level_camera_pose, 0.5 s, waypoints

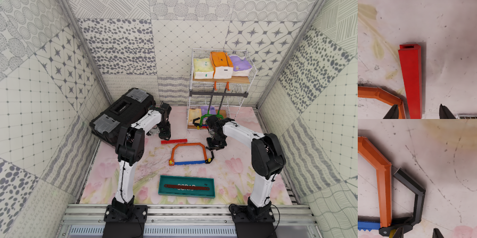R 219 829 445, 0 100 1, 99 0 14, 31. L -63 828 534, 18 98 4, -6 -3 100, 44. Camera 894, 1 78 63, 100 -1 0
R555707361500600501599500514031 L484707383518598504494497600044

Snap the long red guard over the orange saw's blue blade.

R555707361499600500599501514032 L483708382517599502492499600044
